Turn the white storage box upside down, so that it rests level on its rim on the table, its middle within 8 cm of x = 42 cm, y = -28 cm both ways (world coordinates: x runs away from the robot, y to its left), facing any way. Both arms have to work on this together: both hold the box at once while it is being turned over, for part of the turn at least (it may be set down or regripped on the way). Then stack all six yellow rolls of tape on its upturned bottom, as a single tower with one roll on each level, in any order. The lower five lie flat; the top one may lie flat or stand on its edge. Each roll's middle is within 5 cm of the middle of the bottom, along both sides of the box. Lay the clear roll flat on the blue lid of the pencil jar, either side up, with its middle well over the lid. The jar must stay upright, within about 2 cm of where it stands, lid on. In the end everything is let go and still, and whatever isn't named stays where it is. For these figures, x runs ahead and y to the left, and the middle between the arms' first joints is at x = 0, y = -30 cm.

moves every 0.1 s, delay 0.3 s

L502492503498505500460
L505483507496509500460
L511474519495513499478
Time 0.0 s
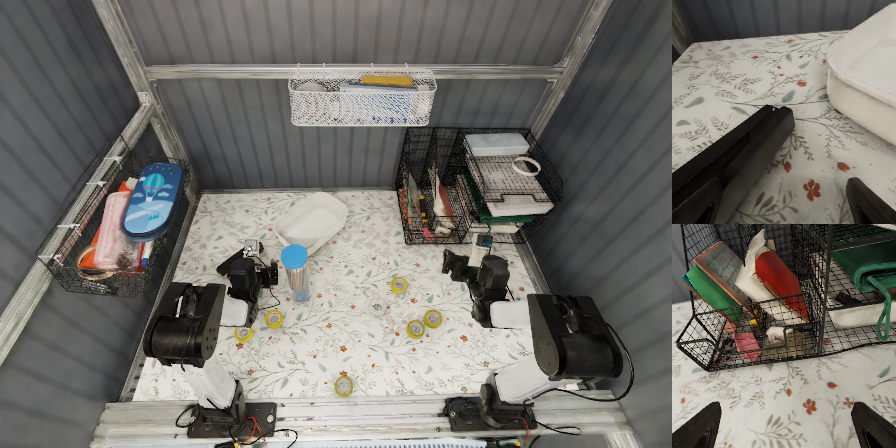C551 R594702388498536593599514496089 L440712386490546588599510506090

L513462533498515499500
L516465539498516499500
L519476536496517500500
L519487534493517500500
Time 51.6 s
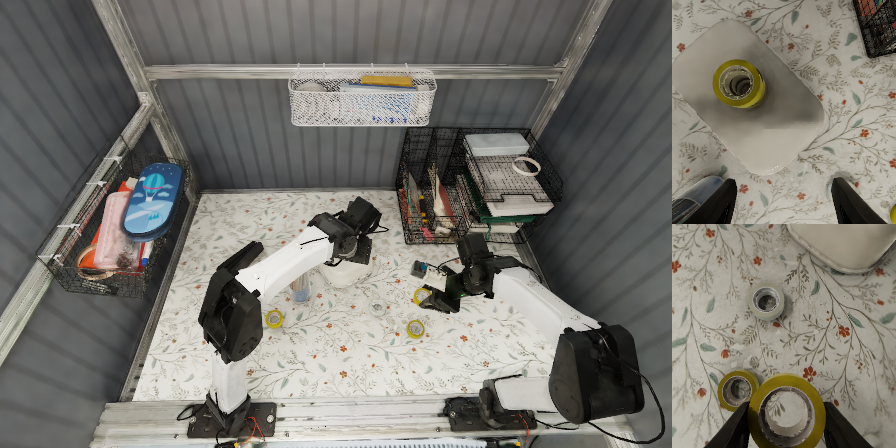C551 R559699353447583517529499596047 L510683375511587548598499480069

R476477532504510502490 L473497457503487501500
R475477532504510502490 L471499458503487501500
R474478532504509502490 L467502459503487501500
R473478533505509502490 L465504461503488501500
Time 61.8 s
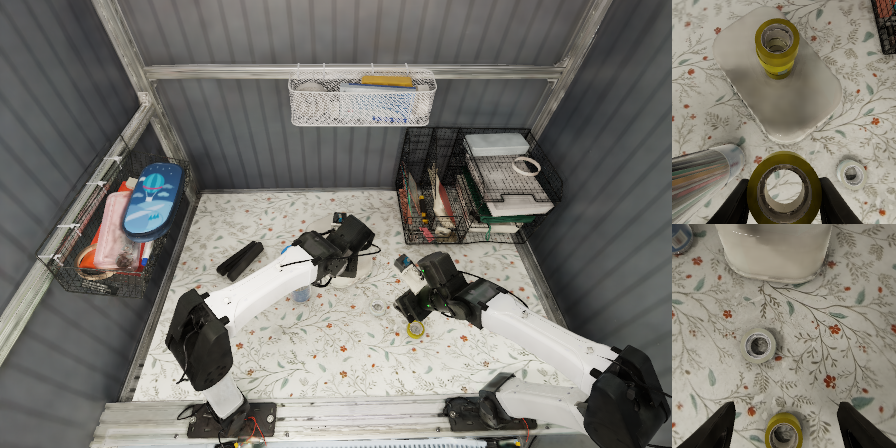C551 R549698348464582544576499564070 L503680369506584554599501487047

R514514484 L507492528503509498490
R512513486 L506492524503509498490
R513515485500502500500 L505491526504508498490
R510511489 L504491520504506498490
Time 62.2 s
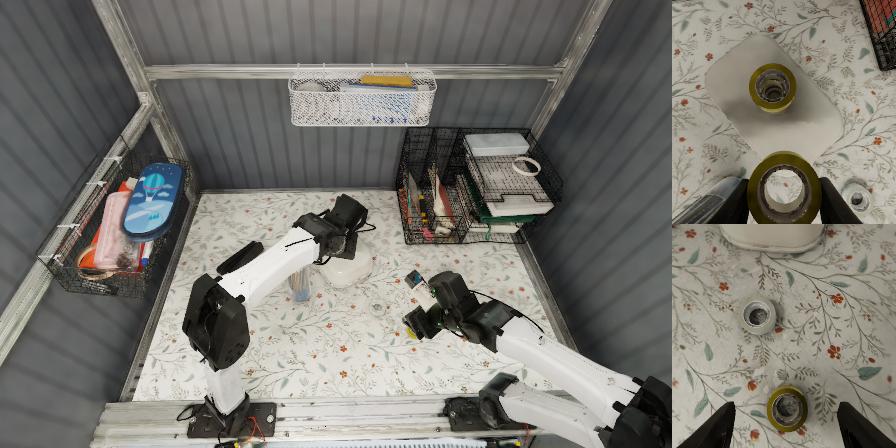C551 R553701342465582545578499563070 L503680379510584553598500481047

R508511492 L504492518503505498490
R507511494500502499500 L504491516503505498490
R507513494 L504491517503504498490
R507512495 L502493516503504498490
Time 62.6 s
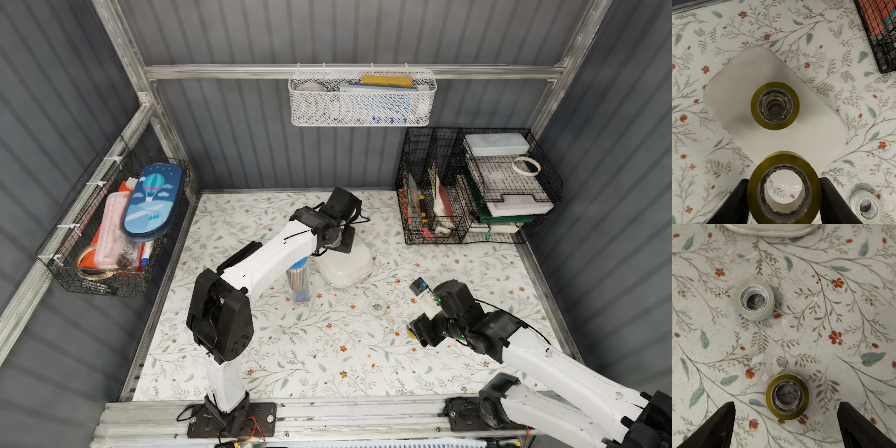C551 R556704338465582546579499562070 L502680384513584552597500475047

R506510496 L502493516503504498490
R506510496501502500500 L502493516504504498490
R506509496 L503492516504503498490
R505507497 L505491513504502497490
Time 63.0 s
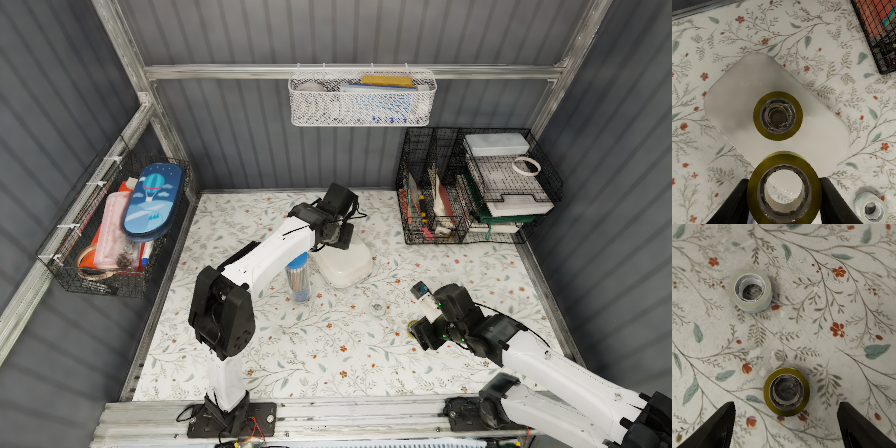C551 R557707337466583545579499561070 L501681387515585551596500471047

R504505498 L506490511504502497490
R503504498 L506490510504501497490
R503504498 L505490510504501497490
R504505497 L505490510504500498490
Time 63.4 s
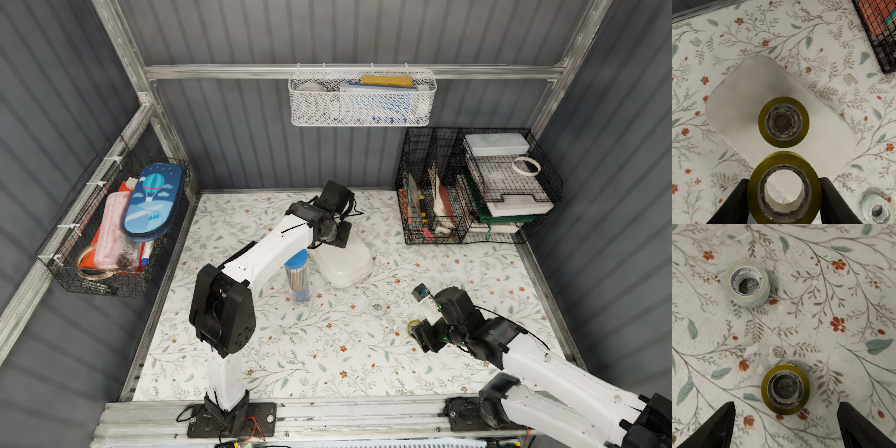C551 R558708337467582546580499560070 L500681389516585551595500470047

R503504497 L505490509504500498490
R502502499 L504492508503500498490
L503495505
L501499503
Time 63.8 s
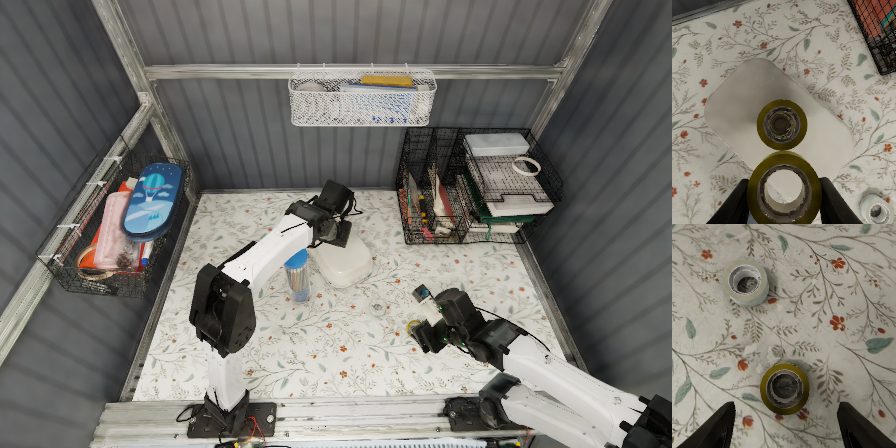C551 R558709336467582546580499560070 L501680390517584552595499469047

L500501501
hold
hold
hold
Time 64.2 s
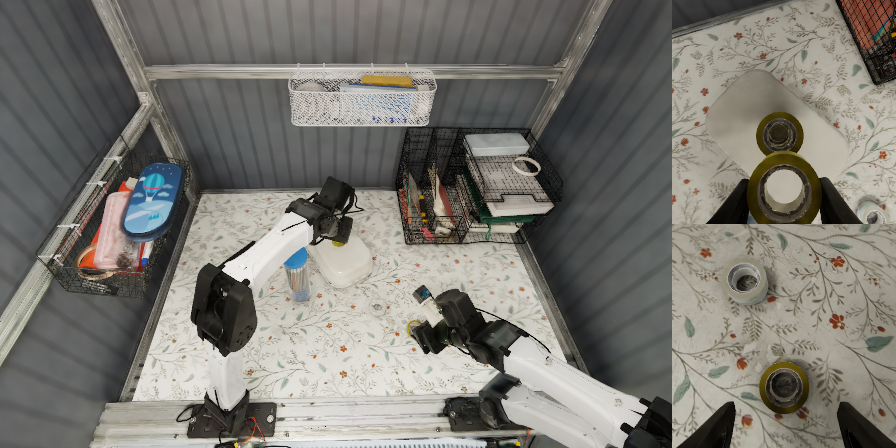C551 R558709336467582547580498560070 L501679391518583553595499469047

R498509502 L502503509
R496519504 L505506518
R495525505 L505511523
R494524506 L504516520
R493516507502500502500 L502516512
R492508508504500503500 L502512508
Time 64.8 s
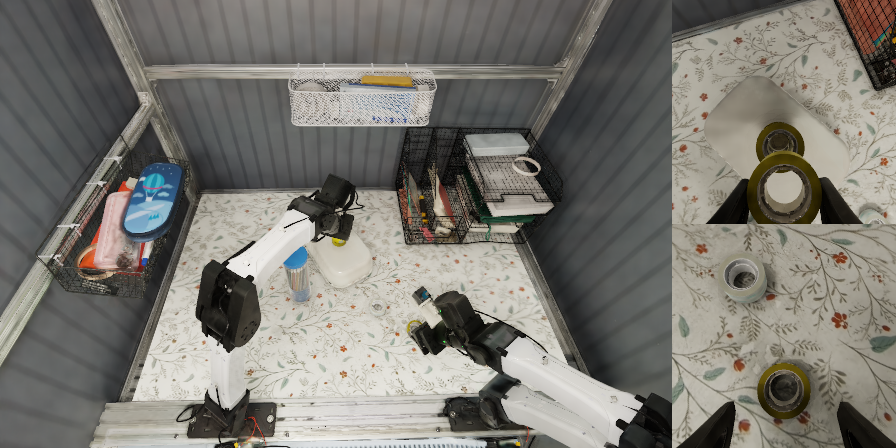C551 R558713336467582546580498559070 L502680395519582554595499469047

R493501507504500503500 L502505504
R495499505503499503500 L502502502
R496498503 L501503500
R497499501 L500504499
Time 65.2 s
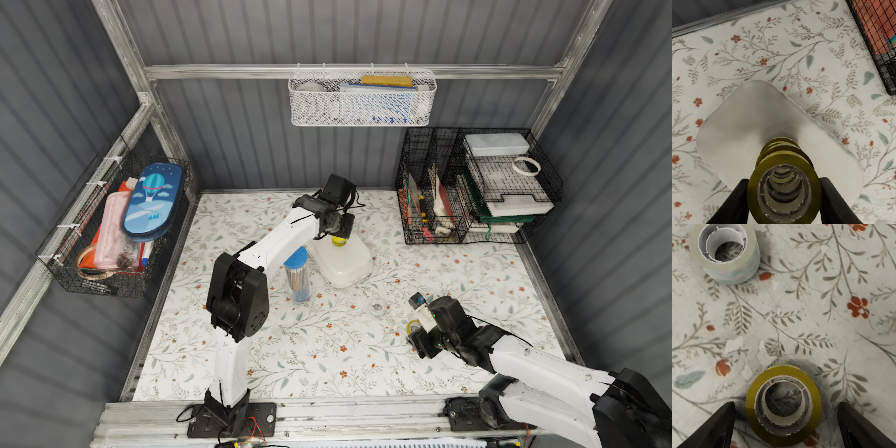C551 R558720337469584545581498559070 L503685399518583553595499469047

R497499500 L500504498
L499505498
L499505498
L499504498
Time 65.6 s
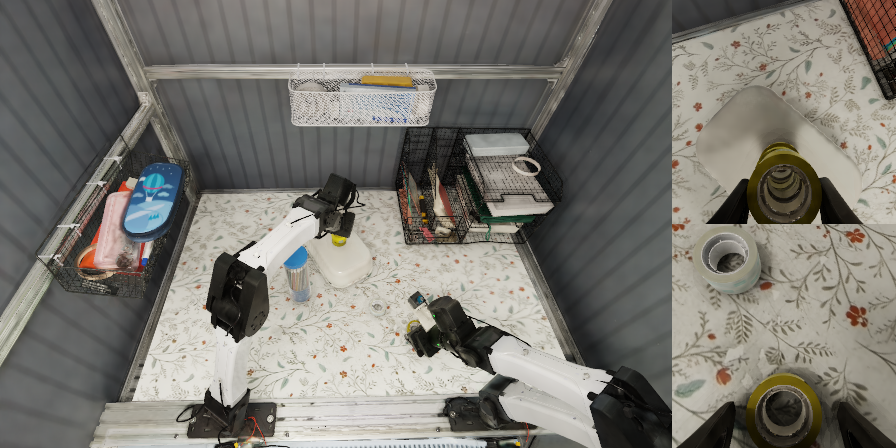C551 R557720338467582547581498559070 L503684400519582554595499469047

R499500499499500500460 L499504498499500501523
R499500499499500500460 L499502498500500500523
R500500500499500500460 L499502498500500500520
R499500500499500500460
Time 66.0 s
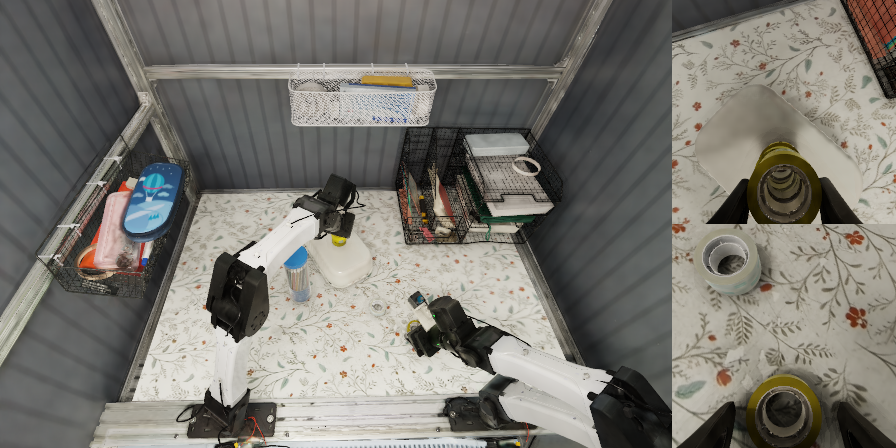C551 R557720338467582547581498559051 L503685400519582553595499469048

R499500500499500500460 L500496500
R499500499499500500460 L501494501
R500486499 L499481497
R500472499 L498468493
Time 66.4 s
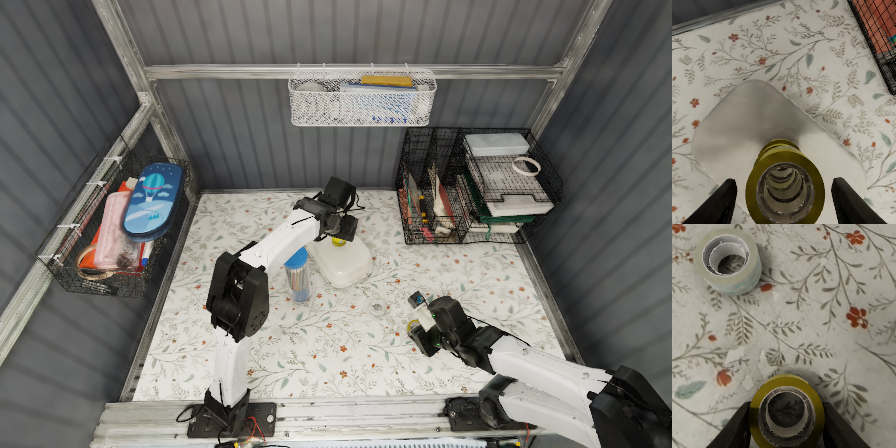C551 R557720338467582547581498559045 L503687400518583553595499469069

R496464511 L499462480
R493464523 L501460468
R492473529499499499490 L502466456500502500500
R492478532 L504474449499505501500
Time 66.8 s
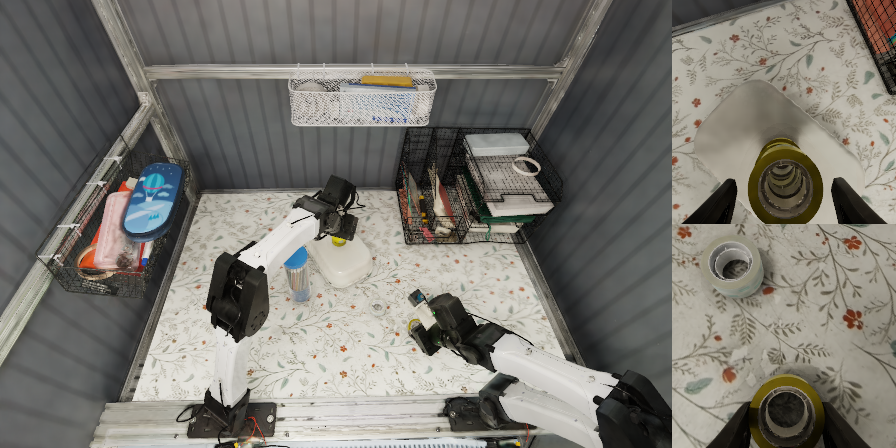C551 R556713339466581547580499559045 L503684399518583553595499469069

R490478532 L505486447498506502500
R487475535502497500490 L504495448497506502500
R486475536502497500490 L504499450497506502500
R487476536 L505499451498506502500
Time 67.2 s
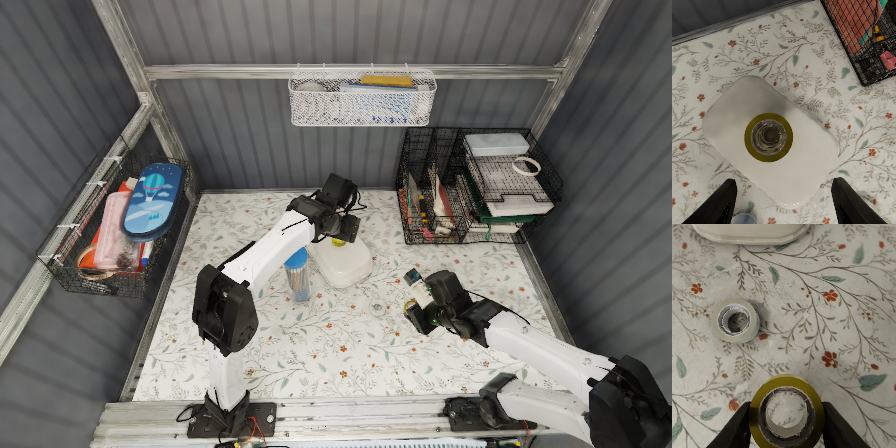C551 R553706349467583546581500559045 L504675387522582553593498464069

R486477536 L506500452499506501500
R486477535 L507502453500506501500
R485478535 L508505455500506501500
R485478534 L510505459501505500500
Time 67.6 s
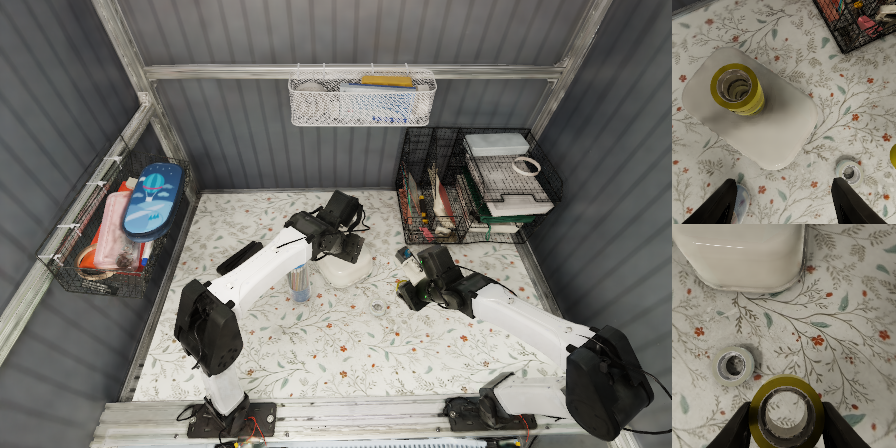C551 R548699361466582546580499560045 L507676372524584548590499456069

R485479534 L512507461501505499500
R484480533 L512509463501505499500
R483481532500498499490 L513512465501505499500
R482482531 L514514467502505499500
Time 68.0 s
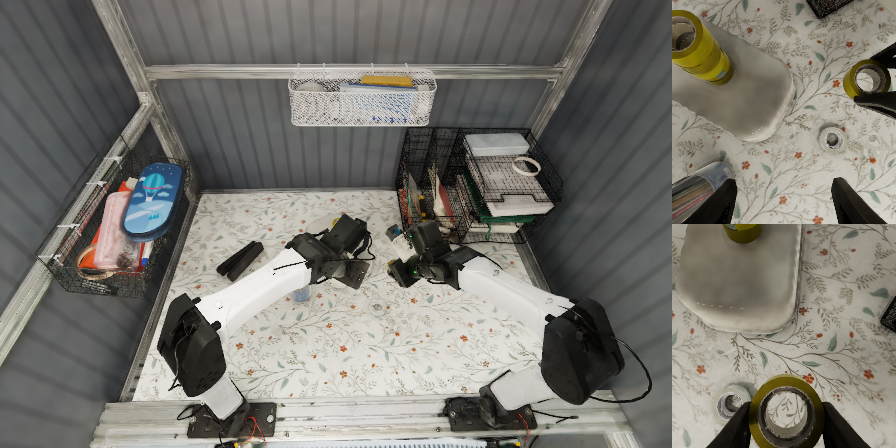C551 R541692373466582546580499560045 L510681357527586543585500448069

R479482529 L517518471502505498500
R477482527 L518520474502504498500
R475483525 L521522483502504498500
R471484521 L523524490502504498500
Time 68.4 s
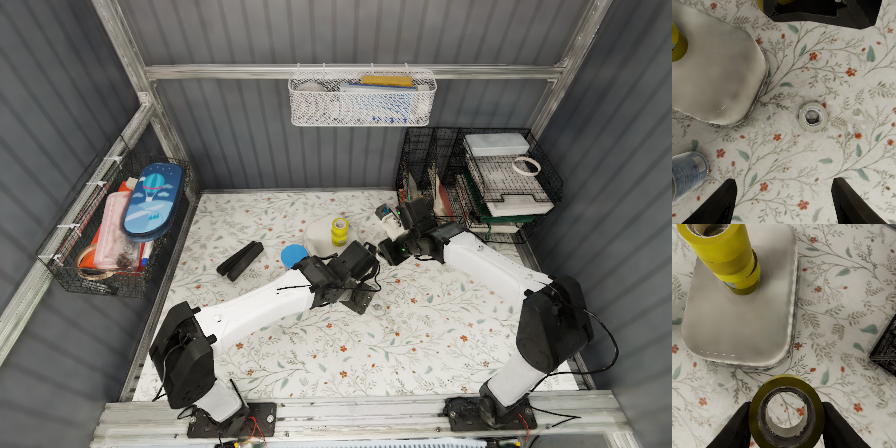C551 R536686384465581547579499561045 L513687347529587540581500442069

R467486516 L525529501502505498500
R469488512 L524533507501505500500
R479494506 L518526507500505500500
R484497503498501498490 L516518509500506499500
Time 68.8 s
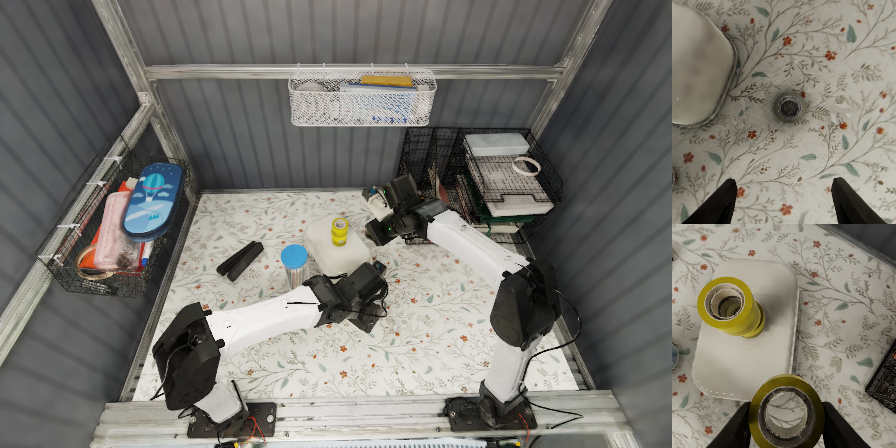C551 R525679395463580547578499563045 L520696341533586538577499436069

R487499501498502497490 L514513510500506499500
R485497502499502498490 L512513513500506499500
R488499501 L509510510500504500500
R490500499 L510504510501504499500
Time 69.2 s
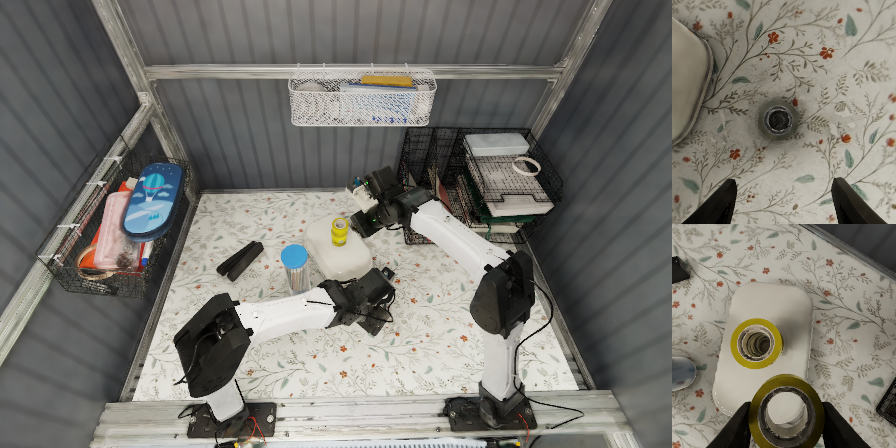C551 R517676397463581545577500564045 L524703343534587536573499432069

R493500500500502498490 L511500509501504499500
R492499501 L511500511501503499500
R491499500 L509502511500503499500
R491499500 L508503510
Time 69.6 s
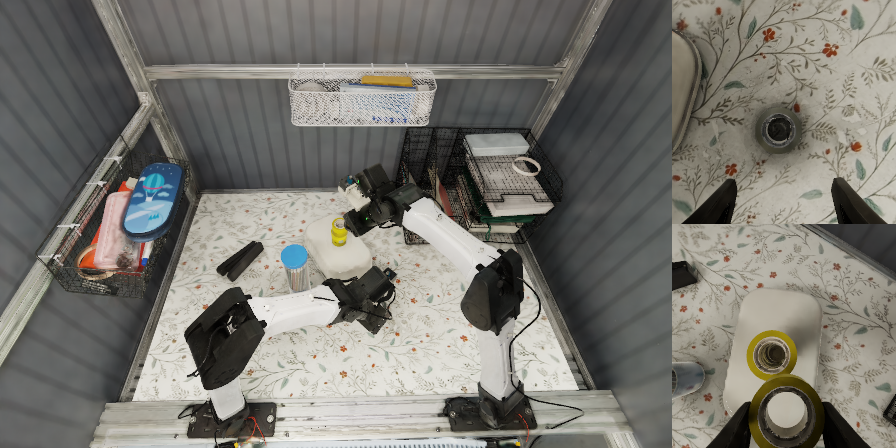C551 R513675396463582544577500564045 L525707345534587534571500429069

R491500500 L508503509500503499500
R492500501 L508502509
R495500501 L507500506
R498501502 L506498505
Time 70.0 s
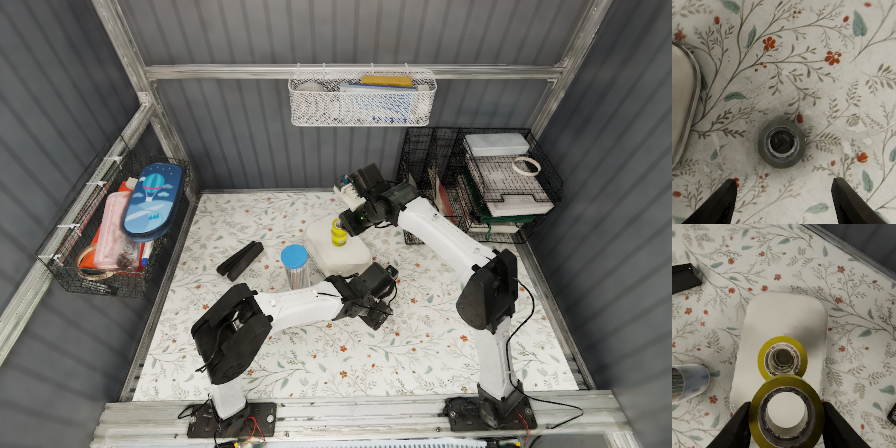C551 R510675396463582544577500564045 L526709348535588534570500428069

R500501502 L505498504
R500501503 L505497504
R500501503 L505498503
R499501503 L505498503
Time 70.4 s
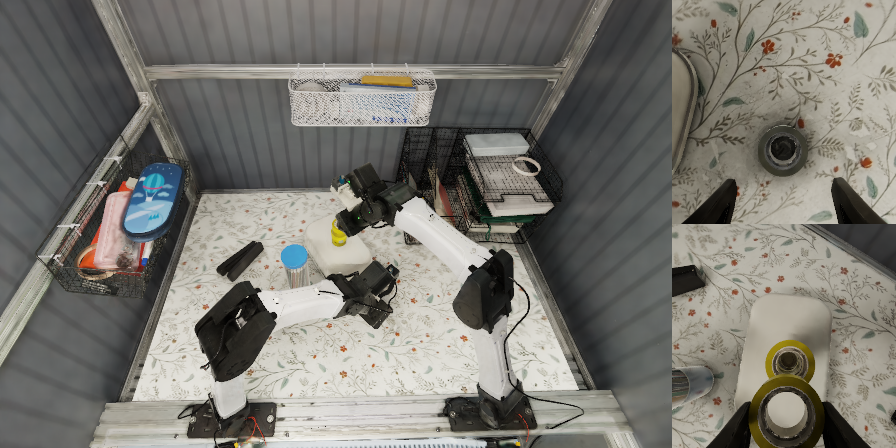C551 R509675395463582544577500564045 L527709349536587533569500427069

R499501502 L503499502
hold
hold
hold
